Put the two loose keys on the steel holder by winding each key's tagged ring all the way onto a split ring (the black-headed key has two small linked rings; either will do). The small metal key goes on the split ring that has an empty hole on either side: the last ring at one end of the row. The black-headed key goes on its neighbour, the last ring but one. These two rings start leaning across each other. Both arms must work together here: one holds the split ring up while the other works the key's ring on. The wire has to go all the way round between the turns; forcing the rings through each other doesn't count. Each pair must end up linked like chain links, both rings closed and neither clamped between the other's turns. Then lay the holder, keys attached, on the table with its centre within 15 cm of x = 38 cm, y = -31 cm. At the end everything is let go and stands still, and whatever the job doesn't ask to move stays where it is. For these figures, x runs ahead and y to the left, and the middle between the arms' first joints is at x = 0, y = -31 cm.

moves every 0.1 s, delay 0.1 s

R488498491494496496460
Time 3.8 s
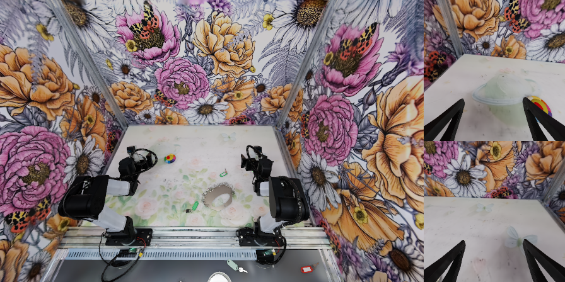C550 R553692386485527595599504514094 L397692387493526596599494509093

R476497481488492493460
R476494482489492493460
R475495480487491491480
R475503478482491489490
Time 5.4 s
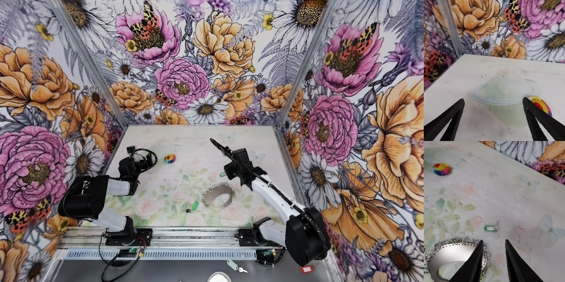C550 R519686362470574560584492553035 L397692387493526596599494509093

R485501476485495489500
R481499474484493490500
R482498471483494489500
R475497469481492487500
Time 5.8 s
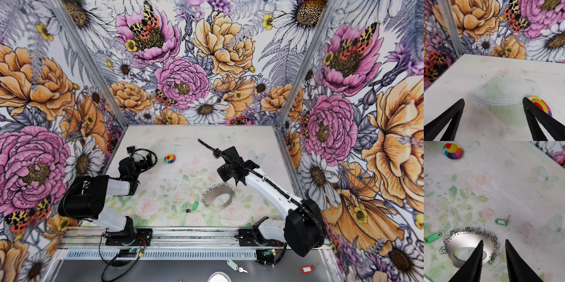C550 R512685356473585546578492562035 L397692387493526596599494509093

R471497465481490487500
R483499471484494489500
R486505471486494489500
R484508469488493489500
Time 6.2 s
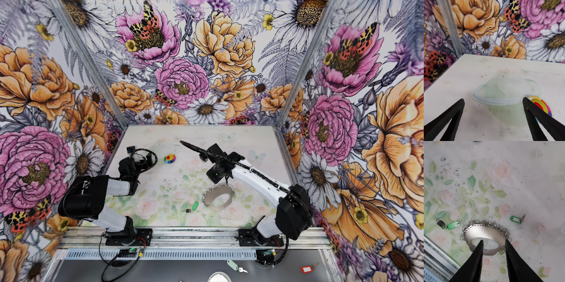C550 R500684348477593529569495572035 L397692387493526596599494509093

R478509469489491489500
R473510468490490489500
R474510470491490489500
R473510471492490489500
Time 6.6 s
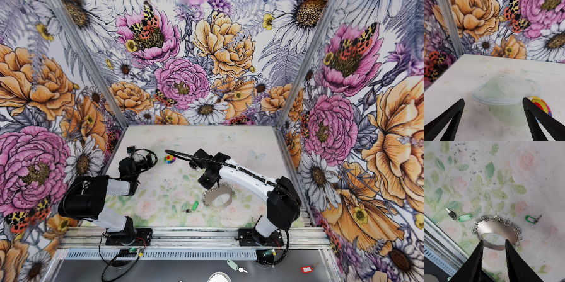C550 R491687339483597517559496581035 L397692387493526596599494509093

R484507479494494492500
R484506479494494492500
R482507477494493491500
R474509473493490490500
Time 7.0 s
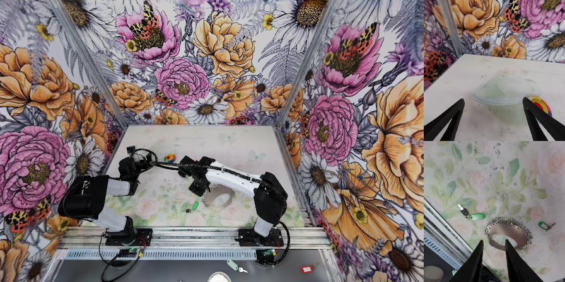C550 R483691332489599510550497587035 L397692387493526596599494509093

R481508477494492492500
R485513478494493492500
R486516478494493491500
R483519479494492491500
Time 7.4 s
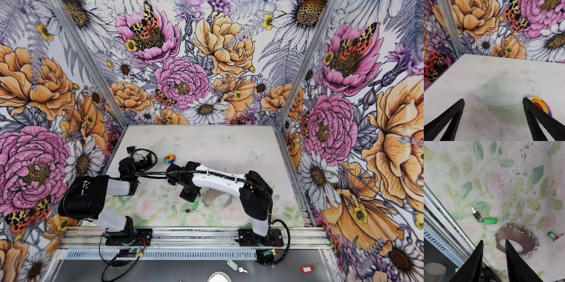C550 R474694326494600505540497592035 L397692387493526596599494509093

R488523482495494493500
R498522488496497495500
R502520494497499497500
R504521496497500497500
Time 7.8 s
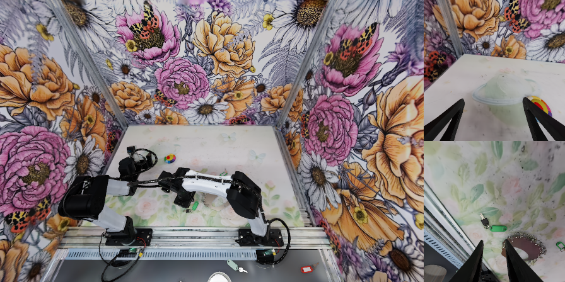C550 R469701322499600503534498594035 L397692387493526596599494509093

R504520496497500497500
R504518496497500497500
R504515496497500497500
R504515496497500497500
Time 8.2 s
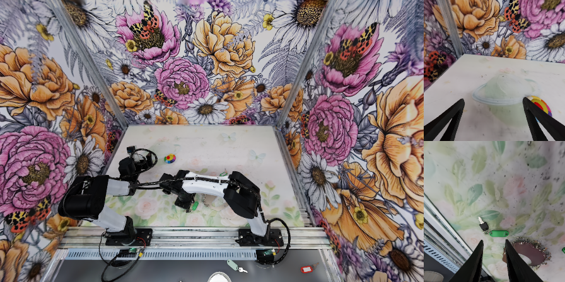C550 R468705322499600502534498594035 L397692387493526596599494509093

R505515495497500496500
R506516495497500496500
R506513495497500496500
R506509495497500496500
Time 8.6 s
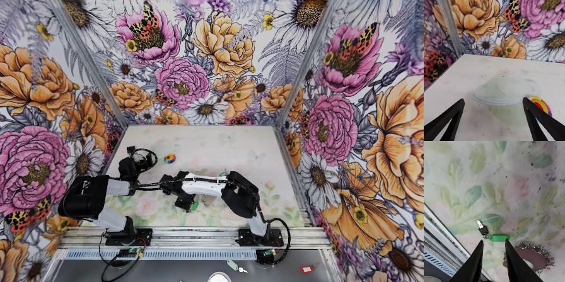C550 R468708322498600502534498594035 L397692387493526596599494509093

R506507495497500496500
R507506495497500496500
R507506495497500496500
R507505494497500496500
R507505495497500496500
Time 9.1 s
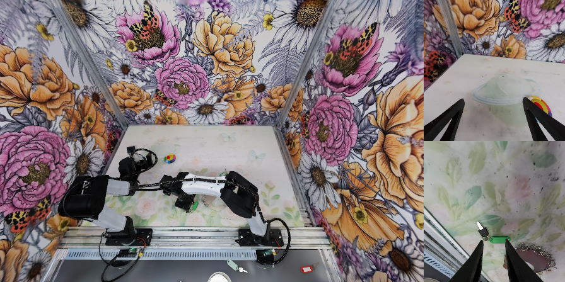C550 R468709322499600502534499594035 L397692387493526596599494509093

R506503496498500497500
R505501497
R503500498
R502500499
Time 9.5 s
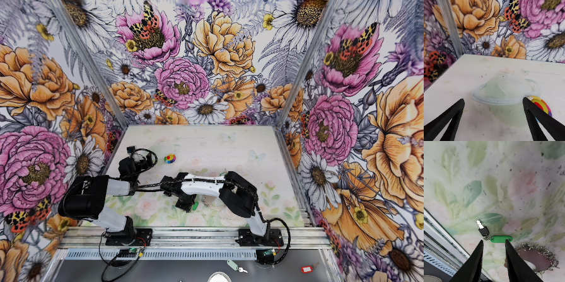C550 R469710321501600500534500594035 L397692387493526596599494509093

hold
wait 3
R501500499500492500500
R502500498500485500500
R503501497500477501500
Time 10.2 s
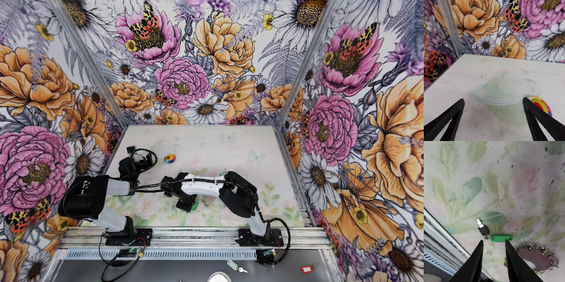C550 R470711321502600499531500595035 L397692387493526596599494509093

R503500498500473501500
R502498498501472502500
R499495499501471504500
R498494499501471504500
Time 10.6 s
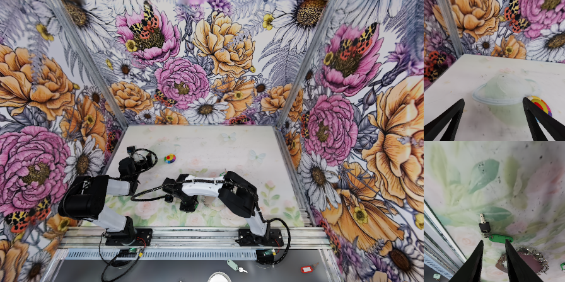C550 R473713320506600498509501600035 L397692387493526596599494509093

R497492499501471505500
R496490499501471506500
R497490498501471506500
R497490498501470506500
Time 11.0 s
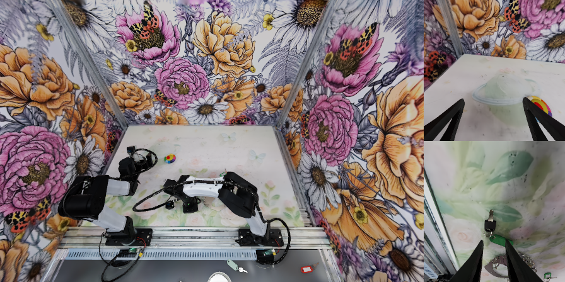C550 R474715319507600498483503599035 L397692387493526596599494509093

R497490497501470506500
R497490497501470505500
R497490497501470505500
R497490498501470505500
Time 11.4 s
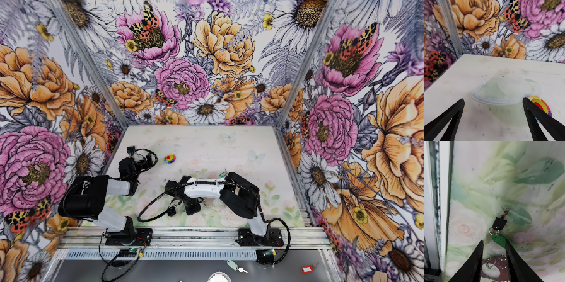C550 R475715318506600498458504590035 L397692387493526596599494509093

R498491498501471505500
R498491498501471505500
R498491498501471505500
R498491497501470505500
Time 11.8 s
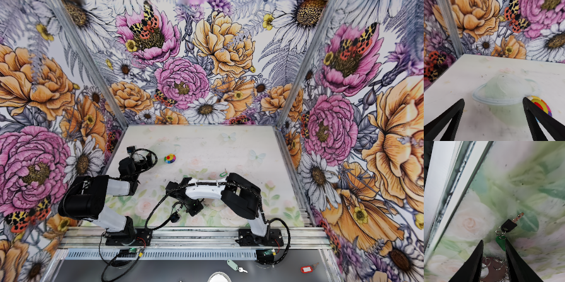C550 R476715317506600499435505576035 L397692387493526596599494509093

R498491497501470505500
R498491497501470505500
R498492498501470505500
R497491499501478505500
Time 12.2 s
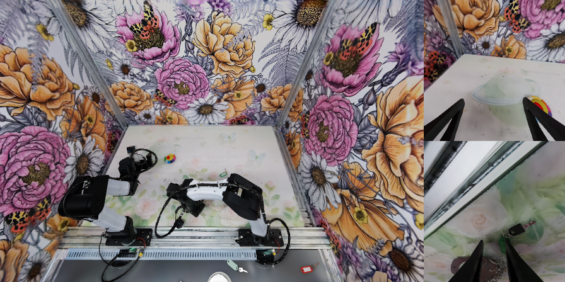C550 R477716316506600499417505556035 L397692387493526596599494509093

R496491500501486504500
R495490500501492504500
R495490500501495504500
R495490500501497504500
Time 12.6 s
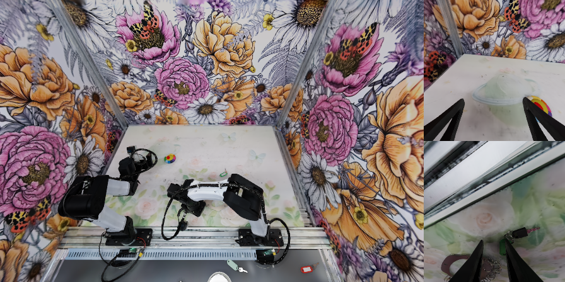C550 R477716316505600499411505544035 L397692387493526596599494509093

R495490501501498504500
R495491501501498504500
R497494500
R498498500
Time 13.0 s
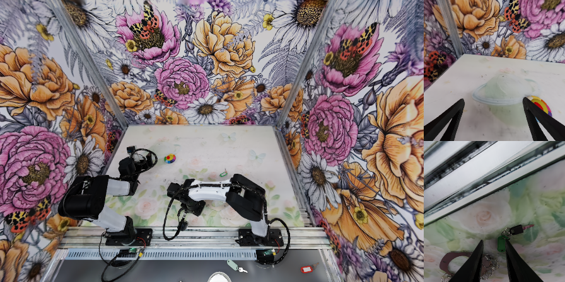C550 R476714316503600500409502542035 L397692387493526596599494509093

hold
hold
hold
hold
R506503502500498499481
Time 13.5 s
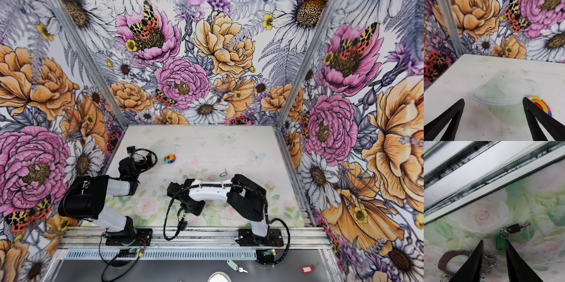C550 R476713316501600501409501542035 L397692387493526596599494509093

R511505505500495499481
R515508507500495499489
R514507509500496500500
R509505509
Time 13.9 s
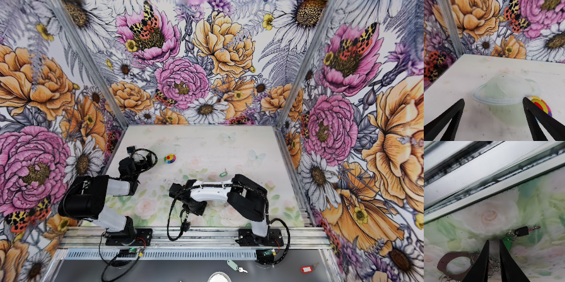C550 R479715316503600500407503538017 L397692387493526596599494509093

R503504507
R500505504
R500505503
R501506502
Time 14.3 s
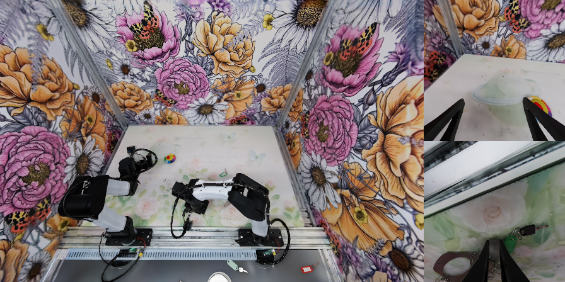C550 R480717317502600500407502536016 L397692387493526596599494509093

R500505502
R499504502
R498504502
R497504501
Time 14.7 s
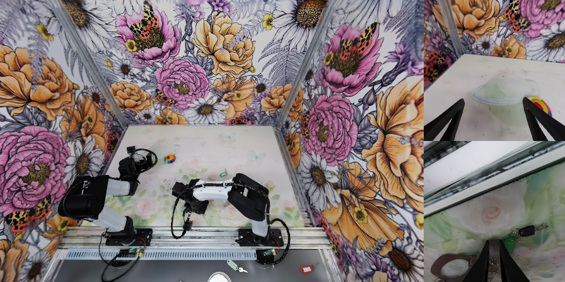C550 R480717318501600501407500536016 L397692387493526596599494509093

R496504501
R494504501
R493504502
R493504502
R495505501
R497505500
R498506500
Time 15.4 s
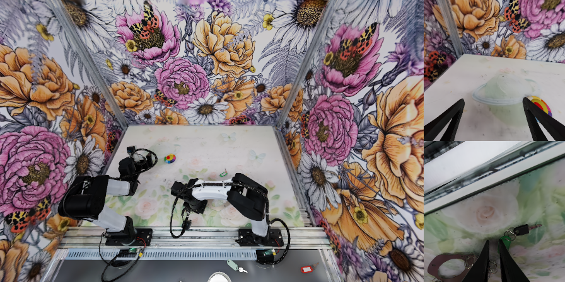C550 R478717318500600501407499536016 L397692387493526596599494509093

R499506500
R499506501
R499505501
R500504500
R501503500
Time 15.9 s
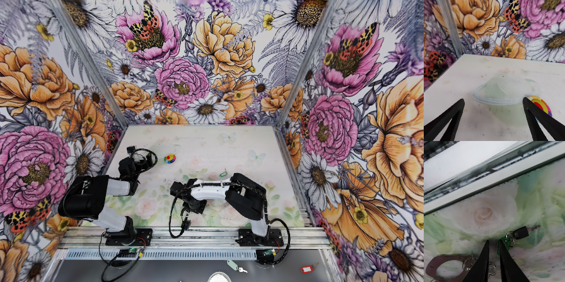C550 R477717318500600501407500536016 L397692387493526596599494509093

R502503499
R502503499
R503503499
R503503499
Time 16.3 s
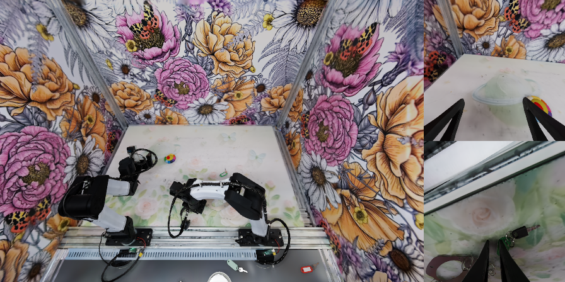C550 R477717318501600501407500537016 L397692387493526596599494509093

R503503499
R502503499
R502503499
R502502499
R502502499
R502495499
R502488499
R498486500498502494500
R493483500497504490500
R485482502497507487500
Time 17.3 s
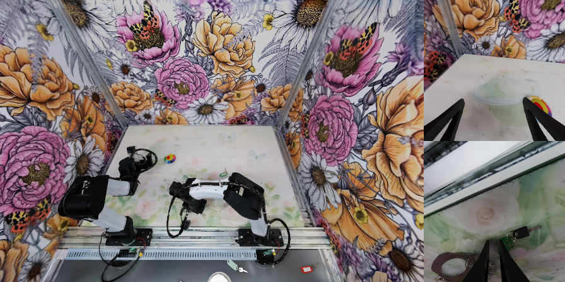C550 R477717318506600499408506538016 L397692387493526596599494509093

R486482501497508486500
R494483499497507488500
R500484499497506488500
R503483498497505489500
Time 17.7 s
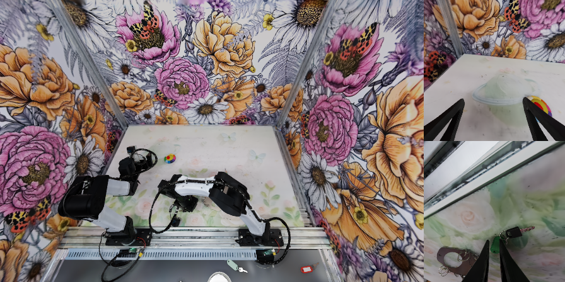C550 R471716319517598494412518543016 L397692387493526596599494509093

R498483499497505490500
R498485499498504491500
R500488498498504491500
R501491497497504490500
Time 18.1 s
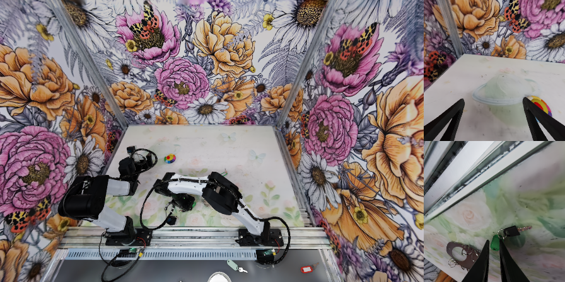C550 R469715319527596490416528546016 L397692387493526596599494509093

R502491497498503493500
R502489498499502496500
R504487498
R501487499
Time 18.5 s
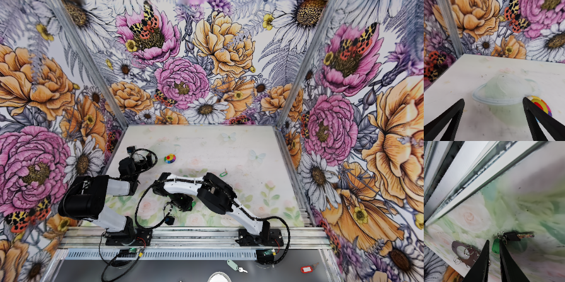C550 R469715318534593488420535548016 L397692387493526596599494509093

R500488500
R499488500
R499489500
R498491500
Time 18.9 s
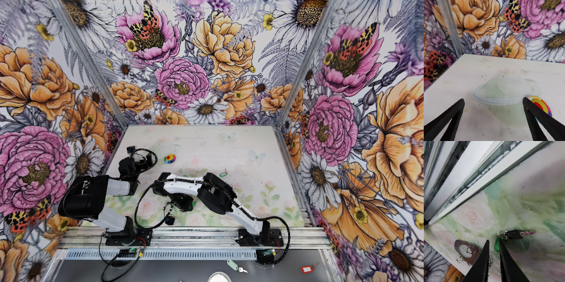C550 R470715318535593487420537548016 L397692387493526596599494509093

R498492500
R498493500
R498494501
R499495501
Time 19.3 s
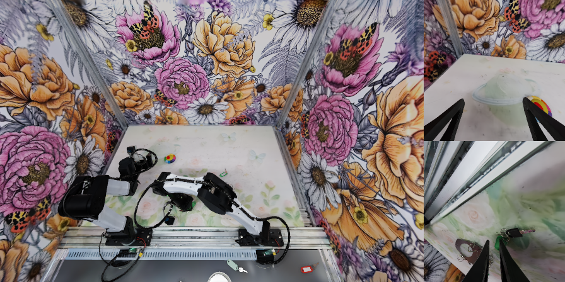C550 R470714318535593487420537548016 L397692387493526596599494509093

R499495501
R499497500
hold
hold
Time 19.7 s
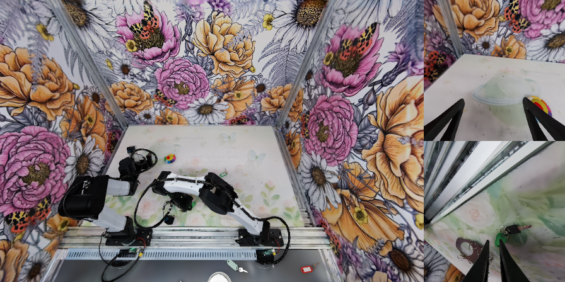C550 R470712318533593488420535548016 L397692387493526596599494509093

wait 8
R500502502502502504495
R500503504504505509495
R499501506506507513500
R494498508508509517500
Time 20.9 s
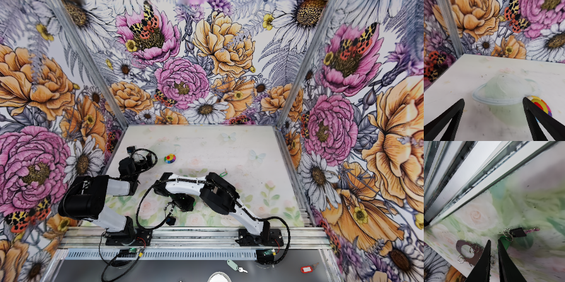C550 R472714317532594488420534550012 L397692387493526596599494509093

R489498511510509519500
R489501513510510519500
R488502514510511519500
R488502516510511520500
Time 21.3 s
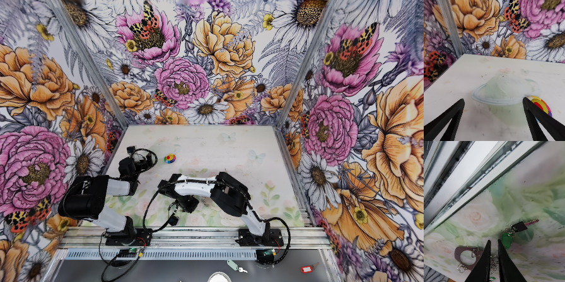C550 R473713317517598493420518557012 L397692387493526596599494509093

R487504514508508516500
R486505513506506511500
R485505512504504507500
R490507510503503505500
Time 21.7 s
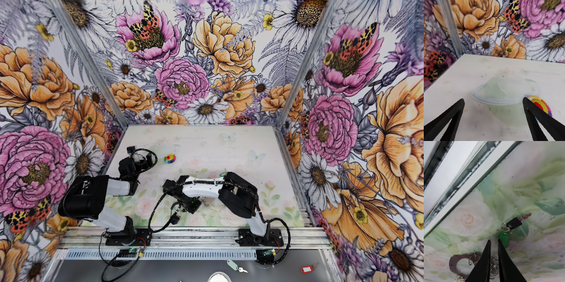C550 R472714319505600498423505563012 L397692387493526596599494509093

R494509509502502503500
R496509508502502502500
R496506507
R496505507
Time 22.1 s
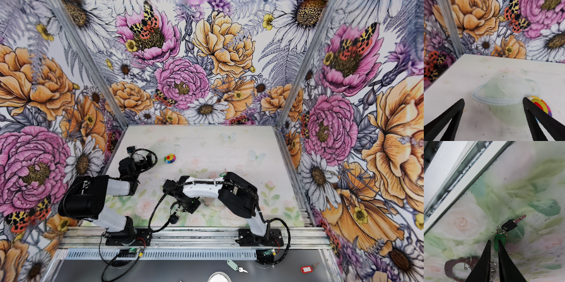C550 R471715319502600499423502564012 L397692387493526596599494509093

R498505507
R498505506
R498505506
R499504506
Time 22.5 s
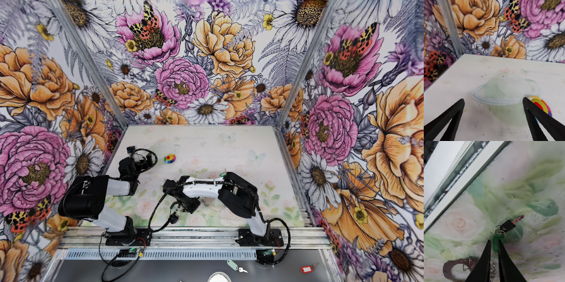C550 R470715320501600500423501564012 L397692387493526596599494509093

R499504505
R500504503
R501504501
R501503500
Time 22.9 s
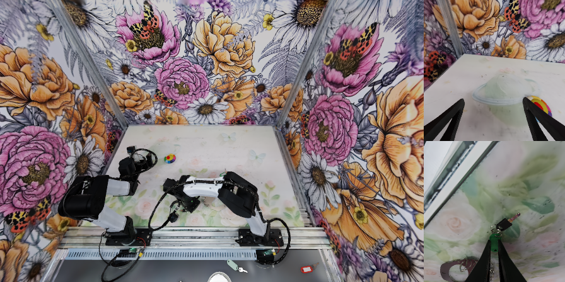C550 R470716321501600500424500565012 L397692387493526596599494509093

hold
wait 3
R499501500
R498501500
R498502500
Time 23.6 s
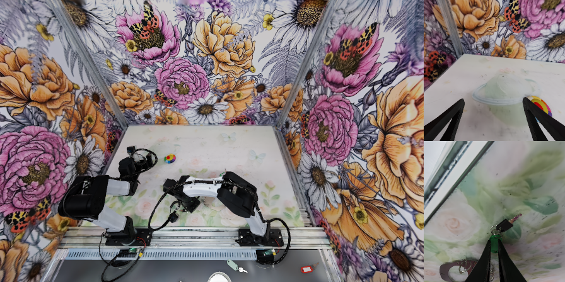C550 R470716321502600500424501565012 L397692387493526596599494509093

R497502500
R497502500
R497502501
R497503500
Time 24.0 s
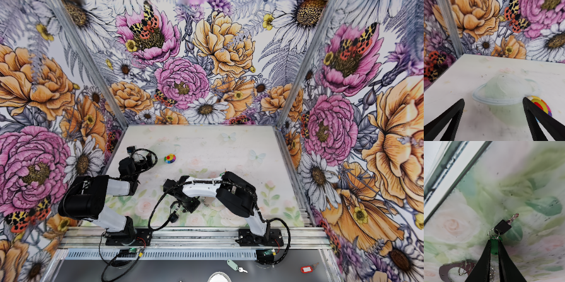C550 R470717321502600500424501565012 L397692387493526596599494509093

R498503500
R498503500
R498503500
R499503500
R499503500
R499503500
R499503500
R499503499
R500503499
R500503500
R500503499
R500502499
R500503499
R500503499
R500500500
R500498499
R500497499
R500495499
R500493500500500499509
R500491499500500499509
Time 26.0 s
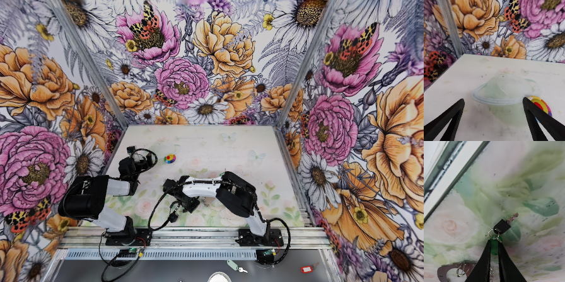C550 R470717321501600501424500565013 L397692387493526596599494509093

R499491500500492501506
R498491501501484503500
R497491501501477504500
R496491501502473506500
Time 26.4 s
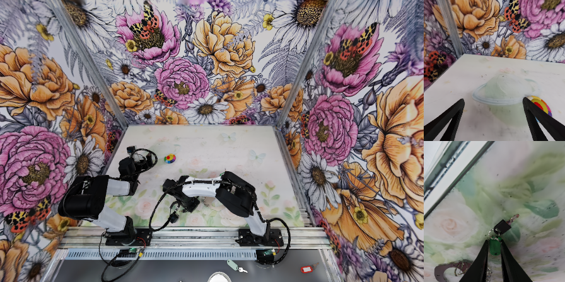C550 R469717322501600501420500560020 L397692387493526596599494509093

R495491501502472507500
R495491502502471507500
R495491502501470508500
R495491501501470508500
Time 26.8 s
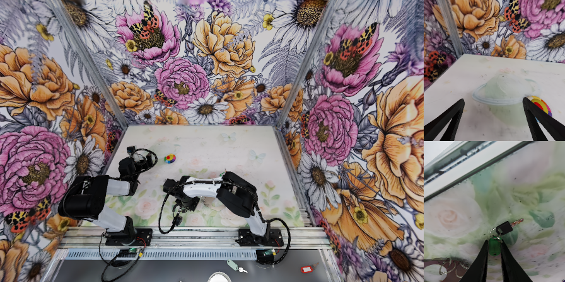C550 R468717322497600502408497538020 L397692387493526596599494509093

R494491501501470508500
R494491500501470508500
R496491497500477507500
R498492494500485505500
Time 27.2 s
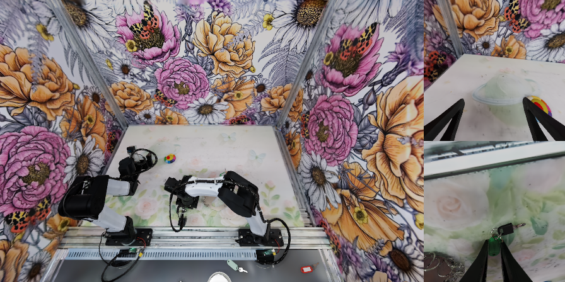C550 R466717323492600502401492513020 L397692387493526596599494509093

R499492494499491504500
R500492494499495503500
R501492494499496502500
R501492494498497502500
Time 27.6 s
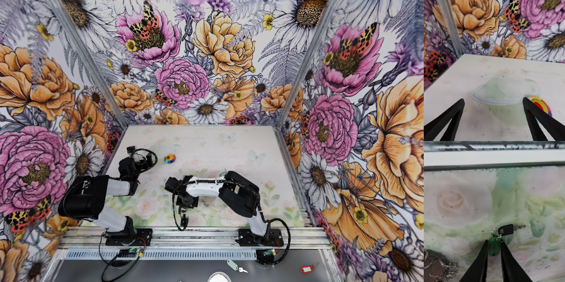C550 R466717323489599502401489505020 L397692387493526596599494509093

R501492495498497502500
R501492495498498502500
R501492494498498502500
R501492495
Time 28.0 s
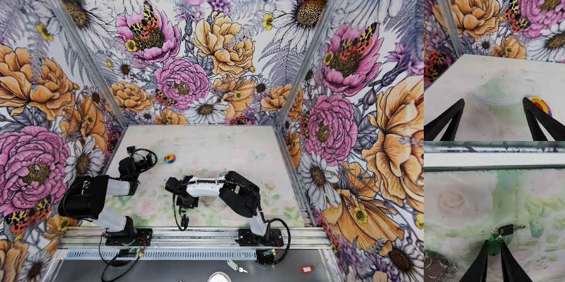C550 R466717323489599501401489504020 L397692387493526596599494509093

R501492498
R500493500
R499493501
R498495502
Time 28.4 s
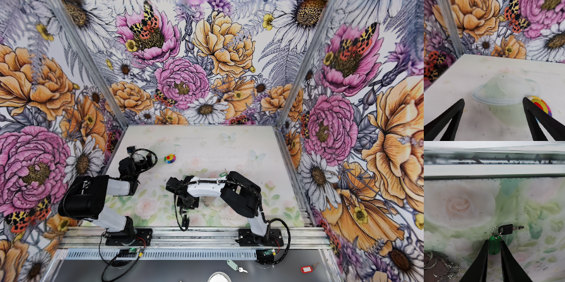C550 R466716321488599499401488503020 L397692387493526596599494509093

R499497502
R498498502
R498498502
R498498502
R498498502
R498498502
R498499502
R498499502
R498499502
R498499502
hold
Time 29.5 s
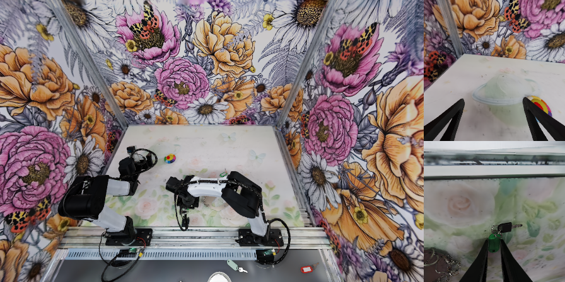C550 R466716322488599500401488503020 L397692387493526596599494509093

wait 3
R499501498
R498500496
R497500495
R496500495
R497501496
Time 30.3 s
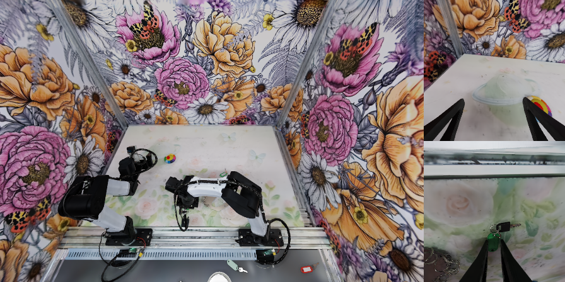C550 R466715321487599500401487502020 L397692387493526596599494509093

R498503498
R500505499
R500506499
R500507499
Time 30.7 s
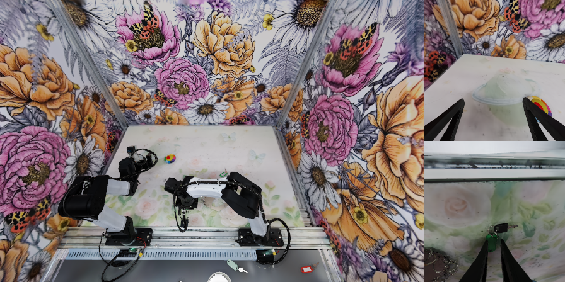C550 R465715321487599501401487502020 L397692387493526596599494509093

R500509499
R501509498
R502509498
R503509498
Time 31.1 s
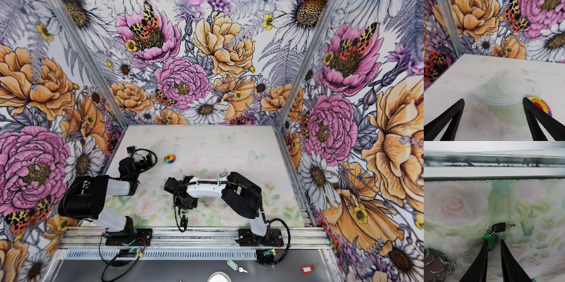C550 R464715321486599501401486502020 L397692387493526596599494509093

R504509497
R504509497
R504509497
R504508498
R504508498
